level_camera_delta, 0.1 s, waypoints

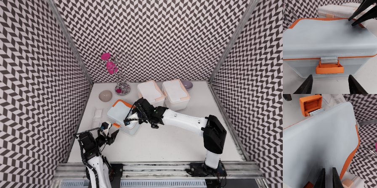R -79 706 401, -62 68 40, -33 -69 64, 10. L -203 756 326, 53 31 79, 83 -1 -56, 60. Camera 878, -3 78 63, 100 3 0

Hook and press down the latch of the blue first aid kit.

R506518499493502496501 L505504514501494501501
